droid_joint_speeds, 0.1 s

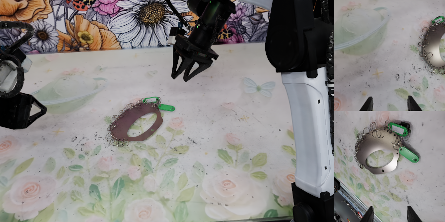R joints 17 126 116 -84 -31 -6, 368 -99 137, -19 48 -86, 33 -79 -51, 38. L joints -10 49 37 -34 7 7, 255 237 152, 66 -24 -71, -34 -94 0, 40. Camera -137 -39 512, 71 -3 -71, -6 -100 -2

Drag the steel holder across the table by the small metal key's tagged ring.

done
